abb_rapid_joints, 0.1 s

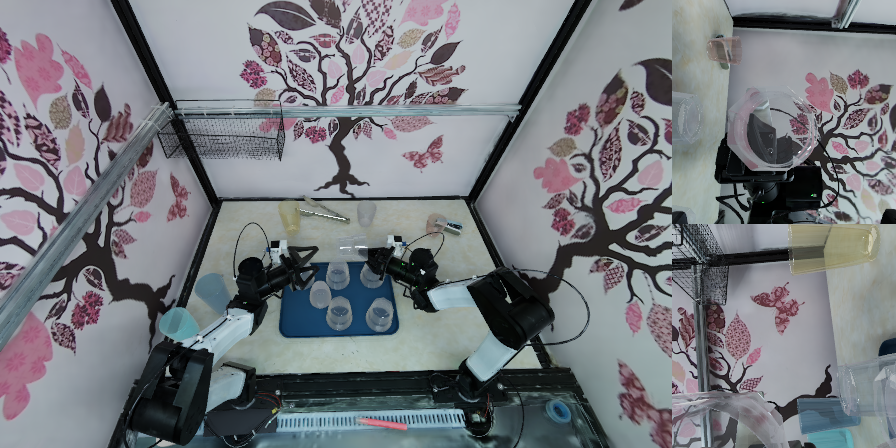R joints 27 98 32 62 -30 92, 345 -34 174, 54 84 -4, -8 0 -100, 10. L joints -15 69 22 44 45 -90, 291 114 220, 52 -85 -4, 5 -2 100, 85. Camera -132 69 878, 64 -2 -76, -3 -100 1
T_ROB_R: MoveAbsJ [27.4,97.5,32.2,62.4,-30.3,92.5], vmax, fine, tool0;
T_ROB_R: g_MoveTo 10.3;
T_ROB_L: MoveAbsJ [-15.4,68.9,22.4,43.7,44.9,-90.0], vmax, fine, tool0;
T_ROB_L: g_MoveTo 85.5;

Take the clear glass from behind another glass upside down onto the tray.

T_ROB_R: MoveAbsJ [28.0,96.3,31.0,67.8,-28.8,93.4], vmax, fine, tool0;
T_ROB_R: g_MoveTo 0.0;
T_ROB_L: MoveAbsJ [-15.5,67.8,21.9,45.8,45.8,-91.0], vmax, fine, tool0;
T_ROB_L: g_MoveTo 86.4;
